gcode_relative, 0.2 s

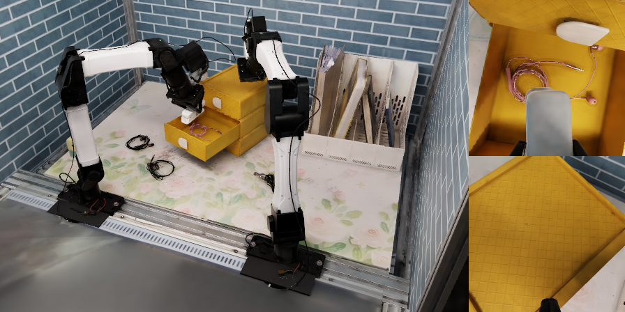R 423 -52 277, 56 35 -75, 52 -85 0, 0. L 293 88 210, 44 -10 -89, -13 -99 5, 31. Camera -777 -466 919, 75 29 -60, 36 -93 0

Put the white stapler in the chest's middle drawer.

T1 G91 G1 X-0.3 Y-0.3 Z0.9 A0.0 B-0.3 C0.1 S0.0
T2 G91 G1 X2.7 Y-13.6 Z-18.3 A0.9 B-1.1 C-4.9 S0.0
